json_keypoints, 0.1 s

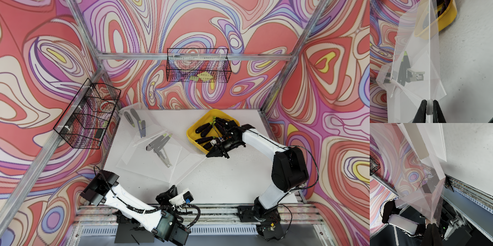R 234 -55 187, -30 87 -40, -45 -50 -74, 2. L 79 120 158, 87 -23 -43, -48 -53 -70, 7. Camera -137 73 892, 64 -1 -77, -1 -100 0
{"right": {"points": [269.8, -159.5, 234.7, 239.2, -50.1, 194.5, 229.4, -60.8, 178.5]}, "left": {"points": [-25.6, 147.1, 209.4, 72.9, 112.7, 148.7, 85.7, 126.9, 167.4]}}

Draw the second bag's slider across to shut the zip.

{"right": {"points": [275.8, -163.4, 228.7, 247.0, -55.6, 183.5, 238.8, -65.9, 168.5]}, "left": {"points": [-28.3, 148.6, 205.8, 69.1, 115.9, 143.1, 79.2, 127.6, 155.8]}}
